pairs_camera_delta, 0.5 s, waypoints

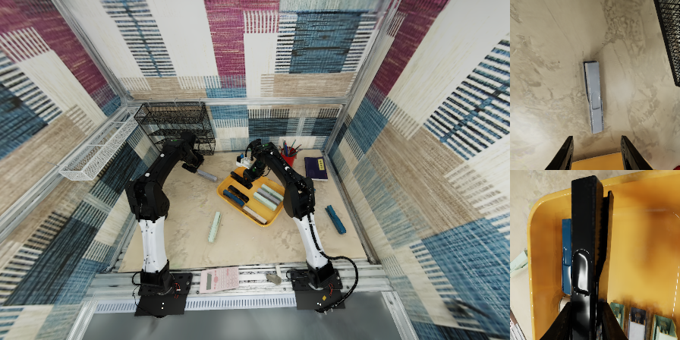R -44 61 821, -49 62 62, 57 -31 76, 29. L -314 -15 873, 3 34 94, 49 -82 29, 44. Camera 794, -1 -63 -78

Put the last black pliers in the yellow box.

R: position x=+1 y=+0 z=+1 rotation rx=+0.1 ry=+0.2 rz=-0.1 grip=-29 | L: position x=-12 y=+2 z=+18 rotation rx=-0.2 ry=-4.2 rz=-3.3 grip=+1
